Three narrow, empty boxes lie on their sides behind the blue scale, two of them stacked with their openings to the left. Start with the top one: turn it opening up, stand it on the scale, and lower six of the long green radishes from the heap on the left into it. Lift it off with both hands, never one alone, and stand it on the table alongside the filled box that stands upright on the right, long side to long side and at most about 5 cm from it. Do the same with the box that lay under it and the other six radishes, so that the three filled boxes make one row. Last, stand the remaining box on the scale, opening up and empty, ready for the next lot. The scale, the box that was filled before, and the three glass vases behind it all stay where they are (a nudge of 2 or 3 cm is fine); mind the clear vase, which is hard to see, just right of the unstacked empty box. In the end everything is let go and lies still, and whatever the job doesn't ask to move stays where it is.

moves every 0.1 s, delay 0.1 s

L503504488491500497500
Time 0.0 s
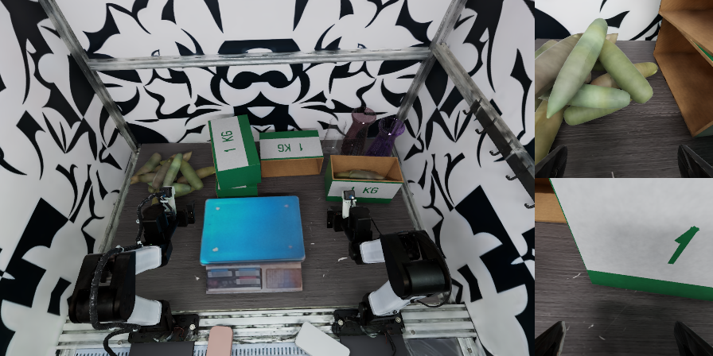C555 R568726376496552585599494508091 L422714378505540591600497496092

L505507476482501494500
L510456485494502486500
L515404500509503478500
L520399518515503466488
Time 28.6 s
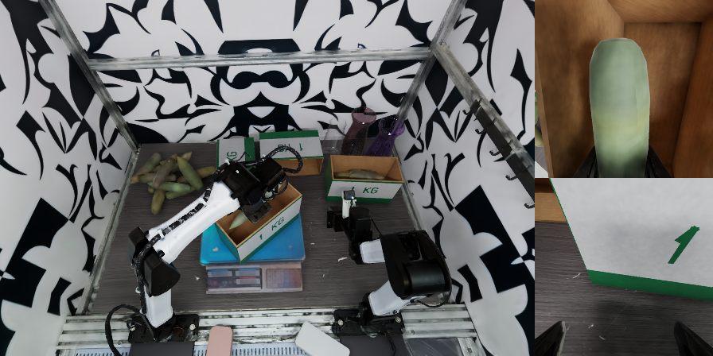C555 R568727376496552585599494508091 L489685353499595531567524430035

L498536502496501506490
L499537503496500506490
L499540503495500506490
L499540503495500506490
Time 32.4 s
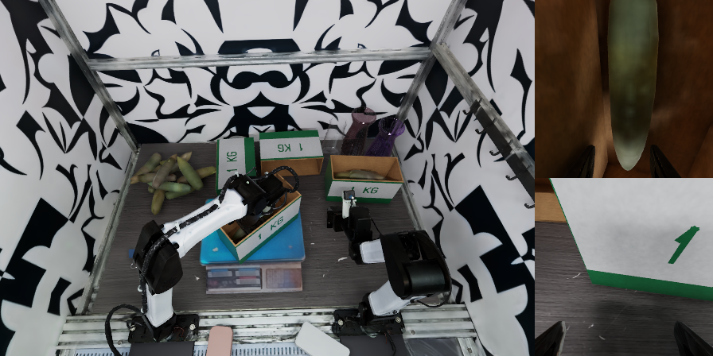C555 R568727376496552585599494508091 L483700349486597520563525426045

L502414498516499479500
L507409499519497474500
L494426513517487474506
L482443527513478474506
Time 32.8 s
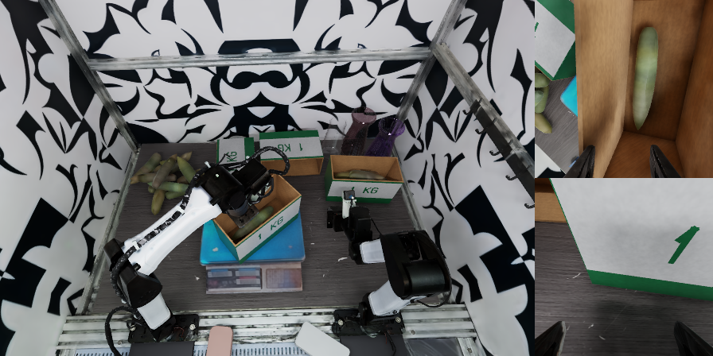C555 R568727376496552585599494508091 L481675349502593535569524432046

L467475545505467478511
L465495556501463480508
L467505562500461479510
L469511566500461479507
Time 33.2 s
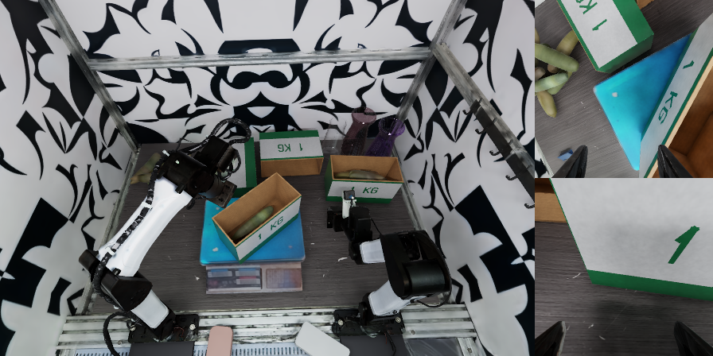C555 R568727376496552585599494508091 L466667358502591542588518457058

L470516568501462479508
L469517569502463480505
L469520568504464480505
L469523569504465481500
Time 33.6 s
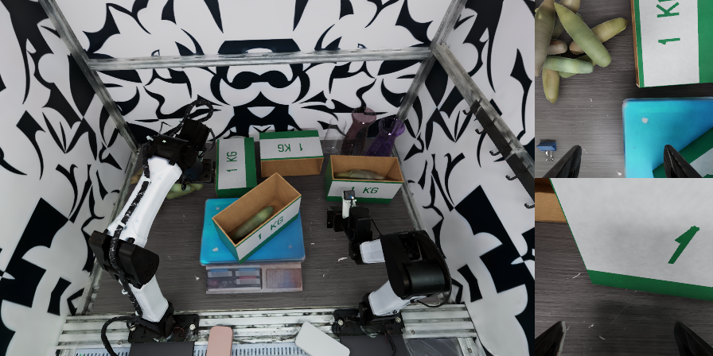C555 R568727376496552585599494508091 L445677379493593536600505504068

L468528566504467482500
L468530565504468483500
L472528560504473485500
L477523556505477487500
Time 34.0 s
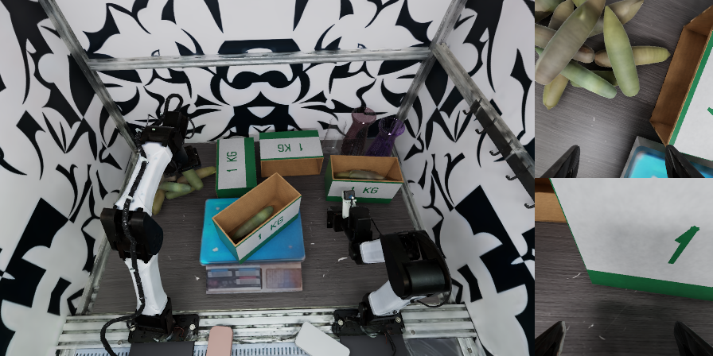C555 R568727376496552585599494508091 L430688393491595531593497537070

L488513546507485489500
L497507534507490491500
L506500522506495493500
L511496518506498494500
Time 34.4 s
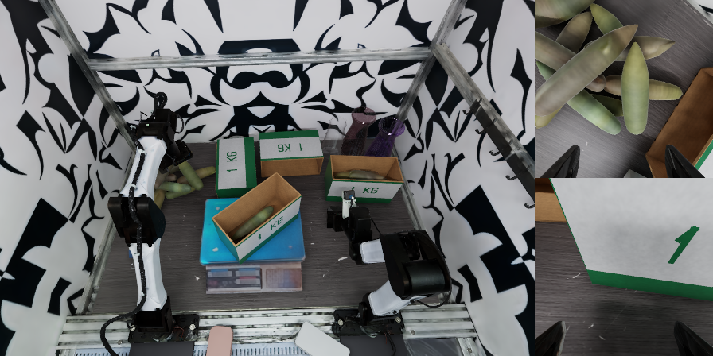C555 R568727376496552585599494508091 L419696405490595529582492556070

L513495514505500495500
L513497512504501495500
L513498511504501495500
L513499510504501495500
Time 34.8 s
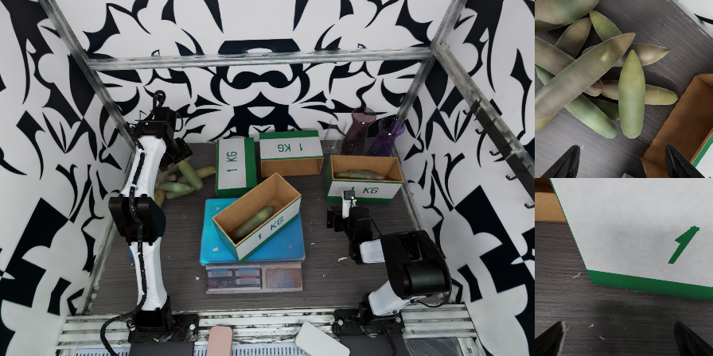C555 R568727376496552585599494508091 L419695408490594532581489558070

L511499509503501496500
L507498508503501497500
L504498507503501498500
L503499503
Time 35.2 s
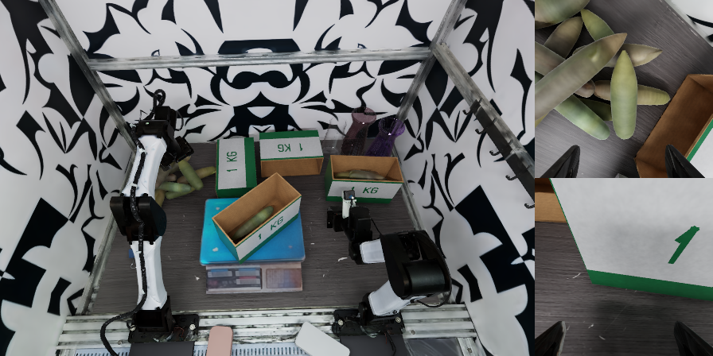C555 R568727376496552585599494508091 L421696409493594533580486558070

L502499501
hold
L500500498
L500498498
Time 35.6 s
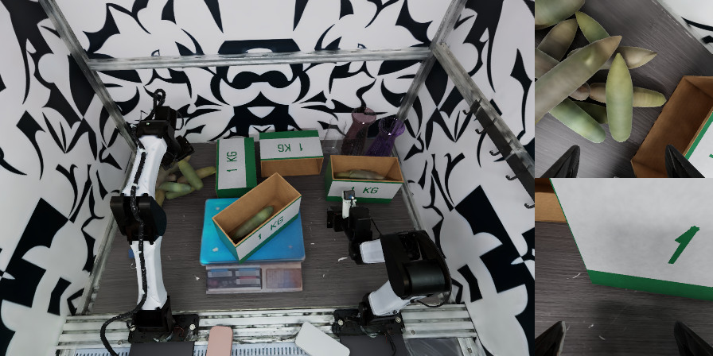C555 R568727376496552585599494508091 L421696410495594535580484557070

L500497498
L500497498
L500497498
L500496498
L500496499
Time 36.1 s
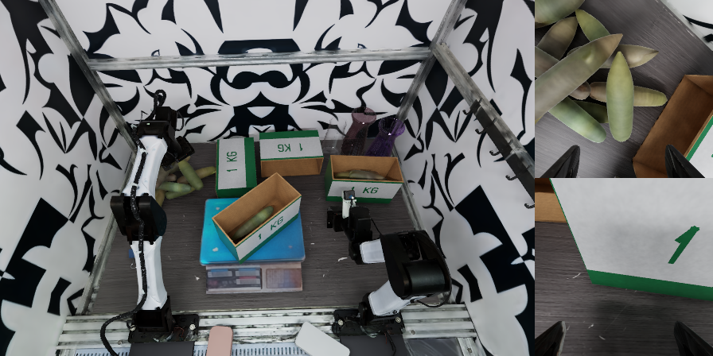C555 R568727376496552585599494508091 L421696410495594534580484557070

L500496499
L500496499
L499496499
L499496499
L499496499
L499498499
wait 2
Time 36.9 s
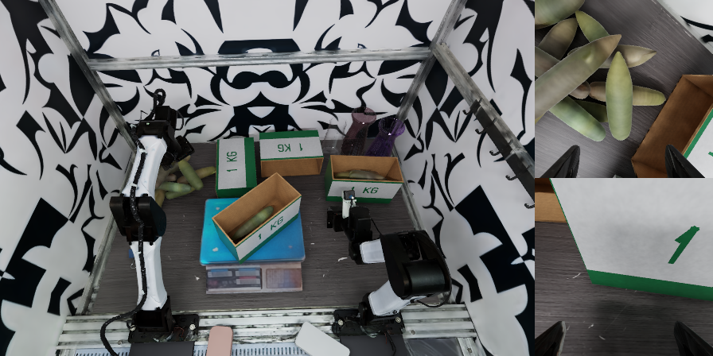C555 R568727376496552585599494508091 L422695410495594535581483557070

hold
hold
L501508508503499500500
L503516517508499500500
L504536514505499500500
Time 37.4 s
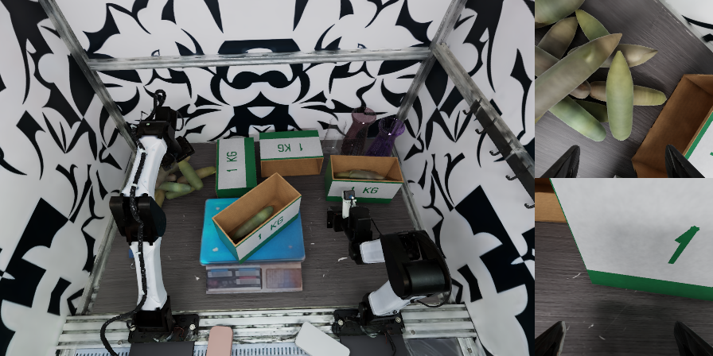C555 R568727376496552585599494508091 L422696410495594535581484557070

L505549511502499500500
L503548514
L500543518503499500500
L499536521504499500500
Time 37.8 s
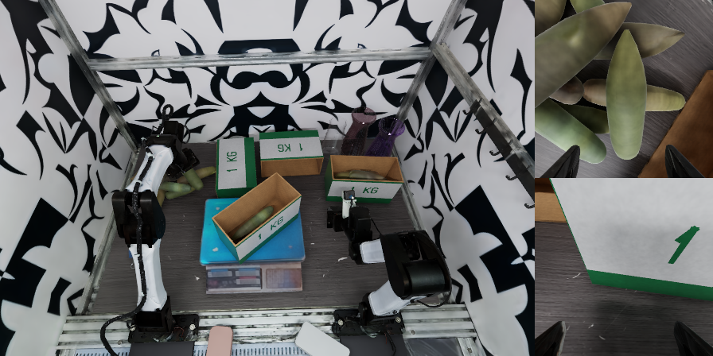C555 R568727376496552585599494508091 L423712409495595532581485557070

L498538520502499500500
L498542514
L497544509496499500500
L497535506496499500500
